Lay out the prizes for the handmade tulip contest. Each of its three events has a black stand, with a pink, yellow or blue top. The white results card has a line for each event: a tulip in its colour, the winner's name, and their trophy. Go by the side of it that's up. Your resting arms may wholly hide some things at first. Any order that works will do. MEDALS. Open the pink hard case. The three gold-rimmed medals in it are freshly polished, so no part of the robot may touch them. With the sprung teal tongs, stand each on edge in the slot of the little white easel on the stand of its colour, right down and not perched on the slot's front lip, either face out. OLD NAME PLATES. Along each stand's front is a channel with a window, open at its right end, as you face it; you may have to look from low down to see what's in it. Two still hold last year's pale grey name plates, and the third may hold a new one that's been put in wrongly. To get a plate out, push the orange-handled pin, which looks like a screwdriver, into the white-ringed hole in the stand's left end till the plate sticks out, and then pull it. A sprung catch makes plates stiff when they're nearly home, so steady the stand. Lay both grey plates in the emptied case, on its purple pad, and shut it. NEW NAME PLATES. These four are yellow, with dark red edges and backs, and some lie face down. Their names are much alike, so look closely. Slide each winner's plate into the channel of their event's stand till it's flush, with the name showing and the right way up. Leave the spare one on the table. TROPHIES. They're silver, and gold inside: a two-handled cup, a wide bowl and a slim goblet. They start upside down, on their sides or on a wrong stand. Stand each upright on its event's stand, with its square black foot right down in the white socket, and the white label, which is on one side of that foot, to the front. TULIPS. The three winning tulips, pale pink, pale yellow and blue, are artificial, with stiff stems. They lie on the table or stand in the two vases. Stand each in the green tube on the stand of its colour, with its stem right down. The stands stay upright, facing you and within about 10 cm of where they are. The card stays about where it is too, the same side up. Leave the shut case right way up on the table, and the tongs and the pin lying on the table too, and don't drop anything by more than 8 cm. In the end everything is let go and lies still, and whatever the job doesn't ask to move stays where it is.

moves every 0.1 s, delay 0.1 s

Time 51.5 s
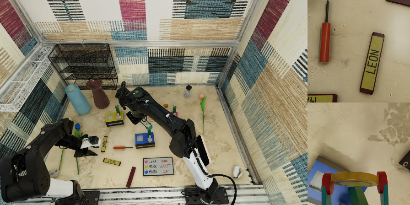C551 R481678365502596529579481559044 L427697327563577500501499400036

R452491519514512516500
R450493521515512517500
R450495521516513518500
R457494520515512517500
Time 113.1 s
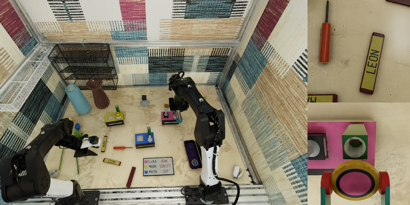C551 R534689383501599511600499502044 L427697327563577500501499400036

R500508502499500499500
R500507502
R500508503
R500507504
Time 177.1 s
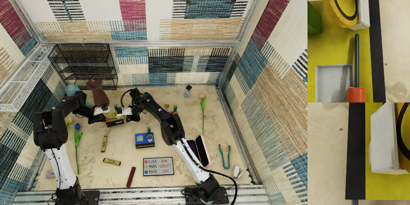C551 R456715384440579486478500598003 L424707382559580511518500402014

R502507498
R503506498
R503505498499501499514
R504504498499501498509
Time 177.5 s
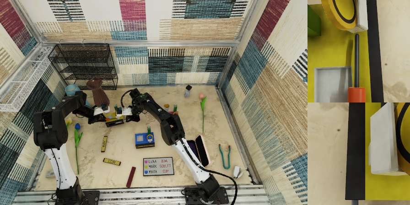C551 R455716384439578486477499597005 L424707382559580511518500402014

R505503498499501497500
R507502498499502496500
R507502498499502496500
R507501498499502496500
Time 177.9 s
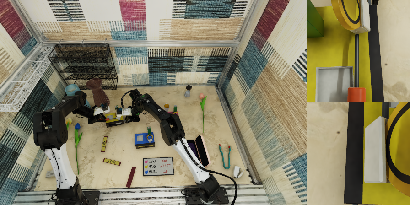C551 R455717384438577485477500597013 L424707382559580511518501402014

R505495501501501497500
R502491503
R500491502
R498491501
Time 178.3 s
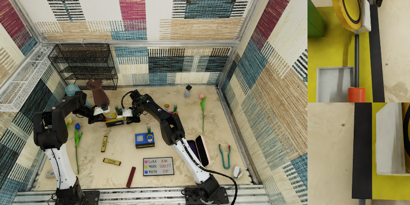C551 R456716383440578486477500597013 L424707382559580511518501402014

R497496499
R498501497
R498502498
R500509497
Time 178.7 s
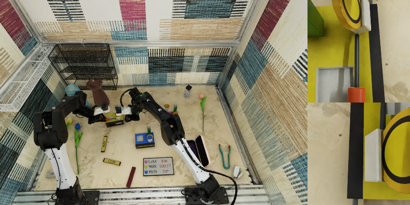C551 R455713384439578487477498597013 L424707382559580511518501402014

R501510498
R501510498
R501510498
R501510499
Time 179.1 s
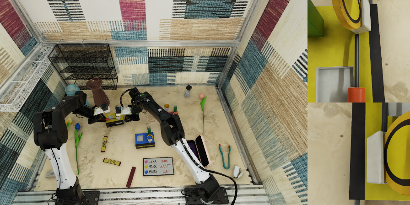C551 R455713384439578487477499597013 L424707382559580511518501402014

R500509499
R500509499
R500510499
R501512498
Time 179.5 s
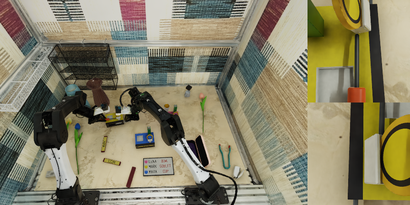C551 R455712384439579487478499597013 L424707382559580511518501402014

R501510499
R501504499
hold
R500498500
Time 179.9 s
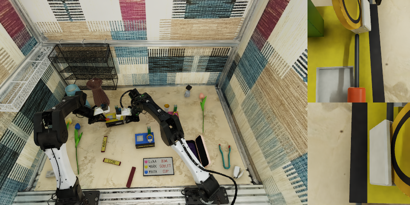C551 R455716383441579486478501598013 L424707382559580511518501402014

hold
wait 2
R500497500
R499496501
R499495502
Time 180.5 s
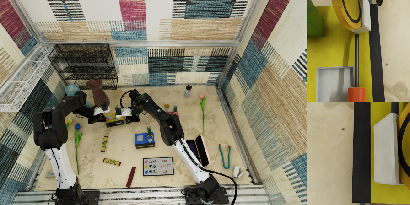C551 R455717383441579485478502597013 L424707382559580511518501402014

R499494502
R499494502
R499494502
R499494501
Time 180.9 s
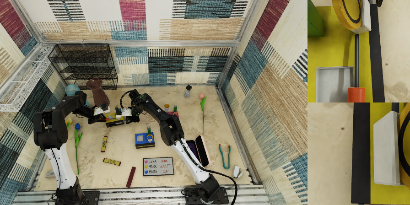C551 R455717383441579485478502597013 L424707382559580511518501402014

R499494501
R501494503 L498503500500498500500
R502494504 L496505499499496500500
R503494505 L495507499499494500500
R503494505 L496506498499495500500
R505499504 L496506499500496500500
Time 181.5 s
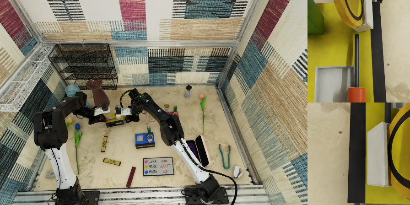C551 R455715384440579487478500598013 L424709382559580512520500402014

R507504502498501499500 L496506500
R508509501 L496509499
R507512500497500498500 L496508499
R506508501 L496508499500499504500
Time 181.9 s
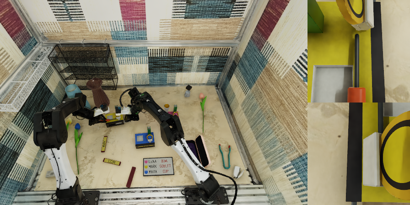C551 R454713384440579487478499598013 L424709382561578513522499402014

R506507501 L495508499500499504500
R506509501 L494508499500499504500
R506509501 L494508499500499504500
R506509501 L495508499500499504500
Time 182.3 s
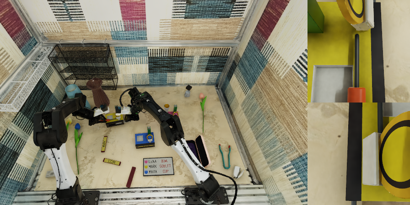C551 R455713384440579487478499598013 L424709382561578513522499402014

R504509500 L495508499500499504500
R502508498 L495507500500499504500
R500508498 L494507500499499505500
R499507498 L495507499499499505500
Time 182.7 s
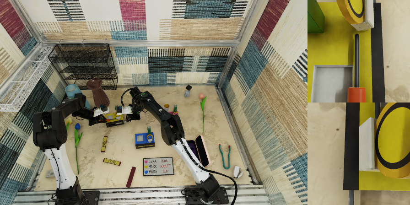C551 R456713385440579487478499598013 L424709382562577514522499403014

R499506498 L494507500499499504500
R499503498 L494507500499499504500
R499498499 L494507500499499504500
R498497500 L495507500499499504500
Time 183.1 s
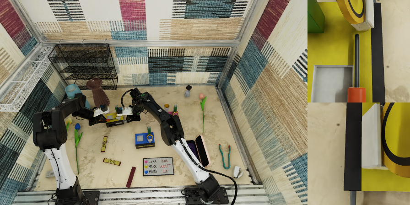C551 R456716384441579486478501598013 L424709382562577514522499403014

R499497500 L495507500499499504500
R499497500 L495507499499499504500
R499497500 L494507500500499504500
R499497500 L494507500500499504500
R499498500 L494507500499500504500
R500498501 L495507500499500504500
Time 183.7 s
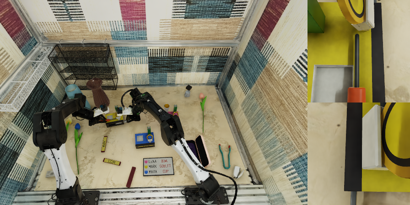C551 R456716384441579486478501598013 L424709382562577514523499403014

R500497501 L495506500499500504500
R499496501 L495506500499500504500
R499496501 L495506500499500504500
R499496501501501501495 L494507500499500504500
R500497501501501501495 L494506500499500504500
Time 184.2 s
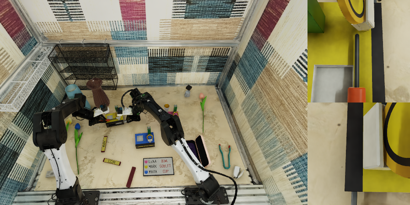C551 R456716384441579485478501598011 L424709382562577514523499403014

R500495501501500501495 L494506500499500504500
R498488504502500502495 L495506500499500504500
R498487502 L495506500499500504500
R498490501 L495507499499500504500
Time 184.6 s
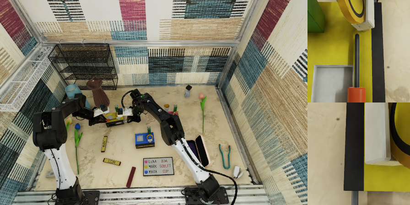C551 R457718384442580486478502598003 L425709382562577514523500403014

R496492500 L494507498498499504500
R495492500500500503509 L495507498498500504500
R495492499500499503500 L495507498498500504500
R496492500500500503500 L495507498498500504500
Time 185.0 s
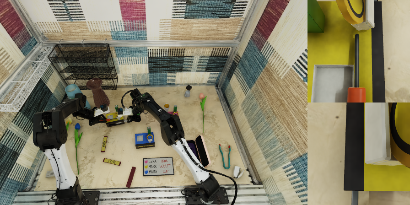C551 R457717384443581486479501598004 L425709382562577515523500403014

R500494501 L495507498498500504500
R504497501 L495507498498500504500
R508498502 L495507498498500504500
R511498502 L495507498498500504500
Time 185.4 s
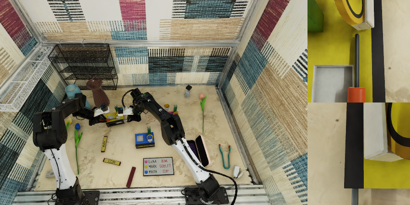C551 R457717385440579486479502598004 L425709382562577515523501403014

R513497502 L495507497498500504500
R517498503 L495507497498500504500
R520498504 L495507497498500504500
R524499505501500497500 L495507497498500504500
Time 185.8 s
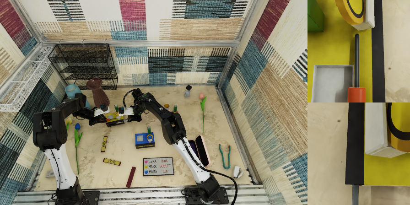C551 R458716385438577485478501598004 L425709382562577515522501403014

R528500506501500496500 L495507497498499504500
R529501506501500496500 L495507497498499504500
R530503504500501495500 L495507496497500504500
R531504503500501495500 L494508496497500504500
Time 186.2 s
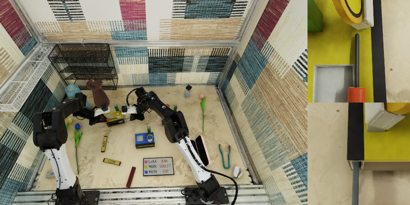C551 R462715387437576485478500597004 L425709383561577515522501403014

R526505502500501494500 L494507495497499504500
R526507503501501494500 L494507496497499503500
R526508503500501493500 L494508495497499503500
R527509503500501493500 L493508495497499503500
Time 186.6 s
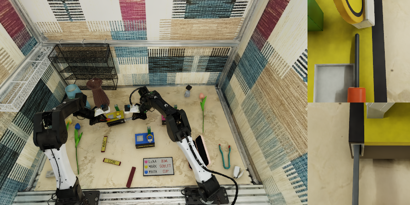C551 R465714387436575485477499597004 L425709383561577515522502403014

R526509503500501492500 L493507495497499503500
R529509504500502492500 L493508495497499503500
R531510504500502491500 L493508495497499503500
R534510505499503491500 L493508495497499503500
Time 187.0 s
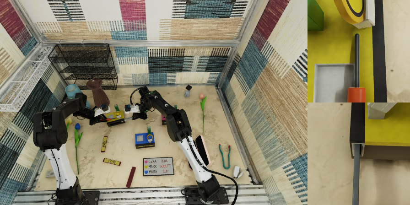C551 R466713387434574485476498597004 L425709383561577515522502403014

R536510506499503491500 L493508495496499503500
R532512503499503490500 L493508494496499503500
R524513500499502491500 L493507494496499503500
R515513496499501491500 L494507494496499503500
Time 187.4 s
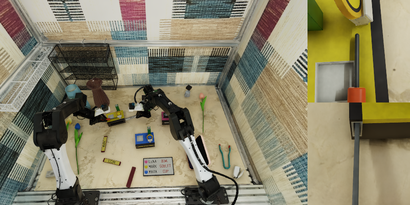C551 R472712390435574487478499598004 L425709383561578516522503403014

R512514494499500491500 L495506494496500502500
R511517492499500491500 L495506494496500502500
R511518493498500491500 L495506494496500502500
R511517494499500491500 L495506494496499502500
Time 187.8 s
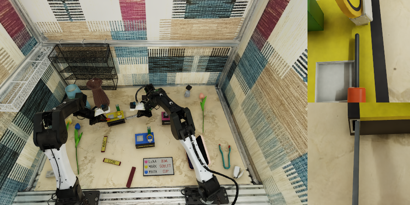C551 R474712390435575486479499598004 L425709383560578516522503403014

R508514497500500493500 L495506494496499502500
R506512498500500494500 L495506494496499502500
R504509498500500496500 L495506494496500502500
R501505499 L495506494496500502500
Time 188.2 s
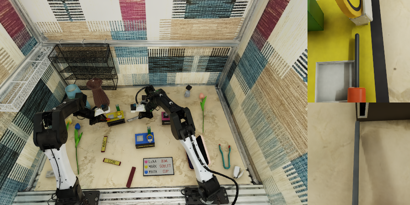C551 R476715389440579486479500598004 L425709383560578516522503403014

R500504499 L495506494496499502500
L495506494496499502500
L495506494496499502500
L495506494496500502500
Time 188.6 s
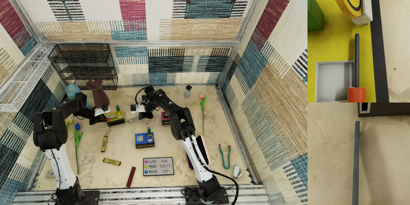C551 R476715389441579487478500598004 L425709383560578516522503403014

R499501500499500501490 L492498493497500502490
L488491492497500502490
R500489498501503500497 L484483490496500502490
R501478496503506499497 L482475489497500501490
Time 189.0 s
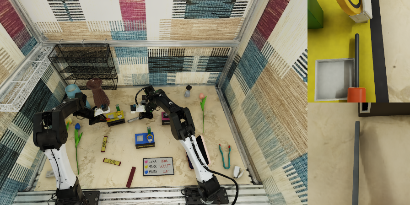C551 R476716389441579487478500598003 L424709383559579515522502403013

R506472492505510498497 L488464483
R509467494509513498497 L497453478501502497490
R509466499513516498497 L506440475504504494490
R511468503515517499497 L518433474507505492490
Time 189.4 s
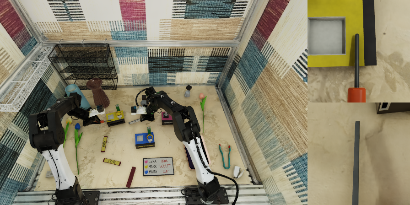C551 R479711382443582491485501599003 L415707378552585511524497403013

R513473504515518498497 L528431474508505489490
R515476503514518498497 L535434474508506488490
R510481507512514499497 L533446481507505488490
R512480505512515499497 L543454486507506488490
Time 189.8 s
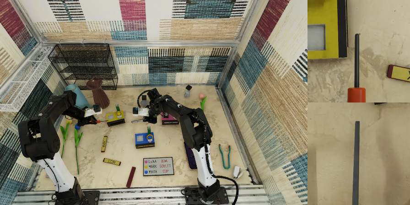C551 R485704378447585507499491600003 L416695370550586511522500403013

R517480501512516499497 L553460489507506487490
R523479494512517498497 L561460490508506487490
R524475493514518498497 L564464497509504487490
R524473495515518499497 L562469505511503487490
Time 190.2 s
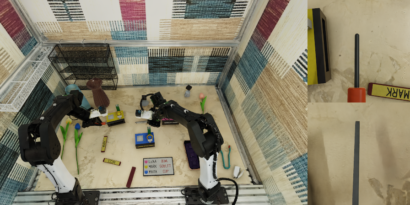C551 R492701372452586519511484598003 L427691365551586507516499401013

R526476494515519499497 L561475510510502486490
R519482501512515499497 L548475511509501486490
R520484500512515499497 L548477513509501486490
R522485497512516499497 L551481515509502486490
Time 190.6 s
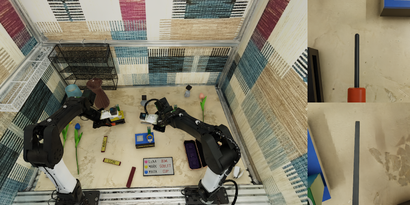C551 R500695366459585534523474594003 L440692365551586508513501401013

R529485489512518498497 L556487515508503486490
R522483496511515499497 L550486512507504486490
R522482498512515500497 L549490513506503486490
R526487495512516499497 L550491515506503486490
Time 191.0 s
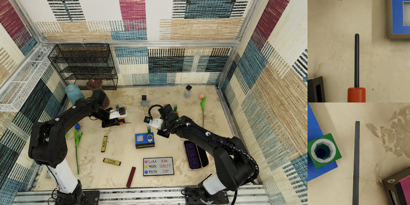C551 R508693360467583544532466588003 L451695368552585510512505401013

R532490487512518498497 L555493517506504486490
R524488494511515499497 L549489513505505486490
R524487495512516499497 L550487514506505486490
R528491493511517499497 L552484519508505485490
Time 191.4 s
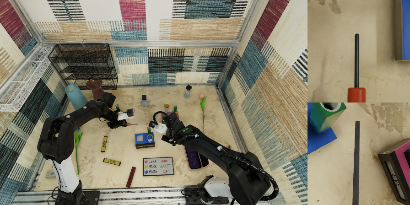C551 R516690353475580555542457580003 L461703370551586509511504401013

R533494485511518498497 L557486523509505485490
R526491492510515499497 L551482519508505485490
R527493492510516498497 L552483518508505484490
R530497490510518497497 L552483520508505484490
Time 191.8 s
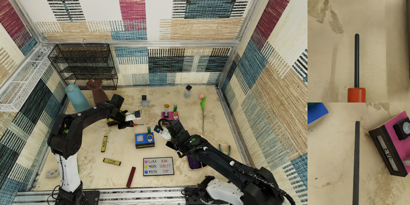C551 R523689347483576563548451572003 L469709373551585510510506401013

R536501483510519496497 L558487523508506484490
R530498490509516497497 L551483518507507485490
R530498491510517498497 L552485515507508485490
R531500490510519497497 L552486515507508484490
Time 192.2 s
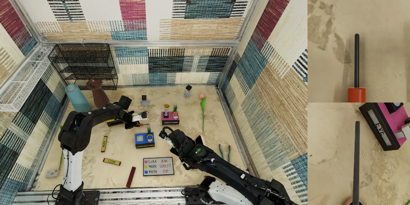C551 R531690341492571570554444563003 L477716377551585512509508401013

R534504484511520496497 L556491517508508484490
R529500491509517497497 L550487512506508484490
R532504490511520496497 L539483505504507486490
R536507487513522496497 L528483499501506488490
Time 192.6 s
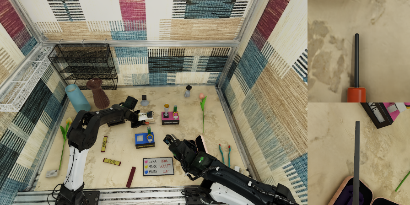C551 R538693335503567574559439553003 L486719383555582516506515401013

R533509486513520496497 L523483497500506489490
R535510488514522496497 L522483496499506489490
R533508491516523497497 L522483496500506489490
R530508492516522497497 L522483496499506489490
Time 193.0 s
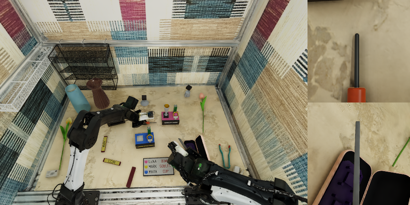C551 R545698328516562577562433541003 L487719383556582516506515401013

R524503496514518498497 L521483495499506489490
R519500499515515500497 L519484495499506490490
R514499501515513501497 L515484495499505491490
R512502501514511500497 L512484498500504492490
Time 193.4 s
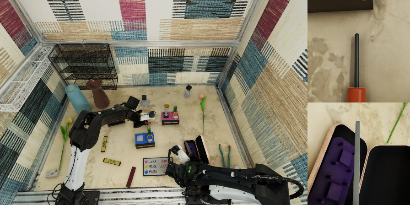C551 R551704325531555577564428526003 L490718382559580514504514401013

R511501502512510500497 L508487499500503493490
R509500502512508500497 L505490500500502495490
R506497503512506502497 L503492500
R505498503511505500497 L501494501
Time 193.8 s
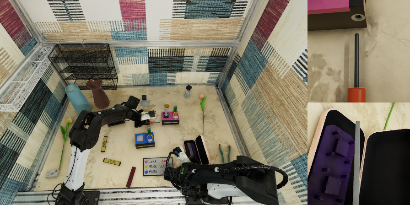C551 R553707324538552576564426519003 L492716381563577512502513401013

R505498503511505500497 L500496502
R504498504510504499497 L499496502
R502495504510502500497 L499497502
R500493505509501501497 L499497501
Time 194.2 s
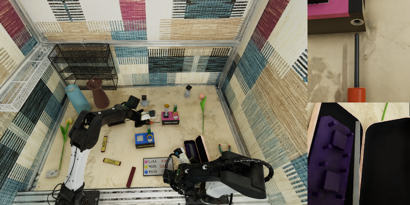C551 R555709323543549576564424514003 L493716381564576511502513401013

R500492506508500500497 L499497501
R501492506507500499497 L500497501
R501492506507499498497 L499497501
R501492506507499498497 L500497501
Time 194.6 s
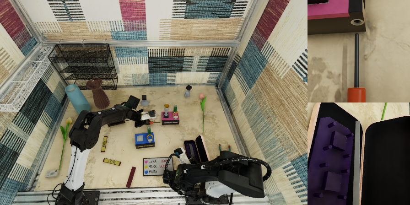C551 R555709323542549576566425511003 L493716381564576511502513401013

R501493505506499498497 L499497501
R501494504504500499497 L500497501
R501496502 L499497501
L500497500
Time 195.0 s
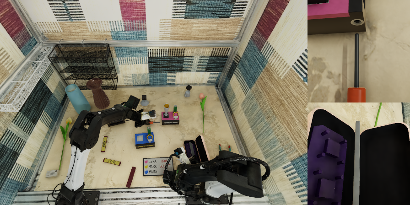C551 R555707324542544579565424508003 L493716381564576511502513401013

L500498500
L499499500
hold
L499502500
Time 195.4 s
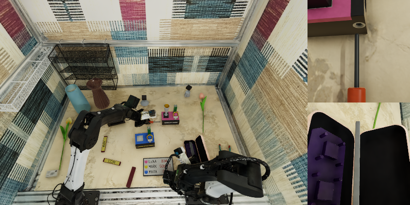C551 R554707324542544580565424508003 L493715382564576512502514401013

L499502499
R501510500499502499497 L499502500
R502519500499504499497 L499502500
R501524500499505499497 L499502500
R498523501500504503497 L499502500
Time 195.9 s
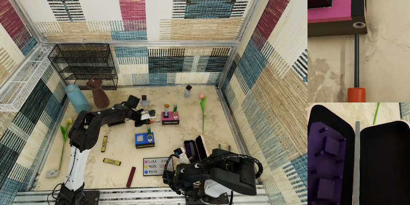C551 R556710324546543578561421507003 L493715382564576512502514401013

R495519501501503506497 L500502499
R495517501501502506497 L500502499
R496512500500501504497
R498509500500501503497
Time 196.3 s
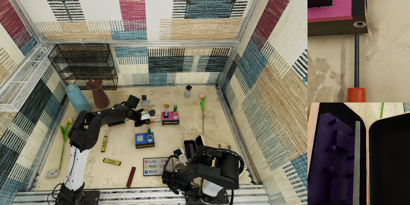C551 R556714324547542577562422505003 L493715382564576512502514401013

R498506500500501503514
R499505499499501502508
R499506499499501503505
R497510498498502505500
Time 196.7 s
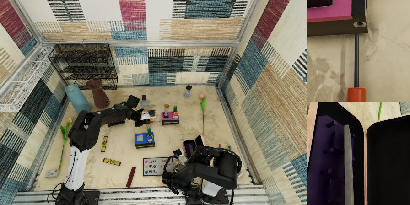C551 R556714325547540579560420505011 L493715382564576512502514401013

R498509498497502505500
R498509498497502504500
R499508497497502504500
R492503496497502504500
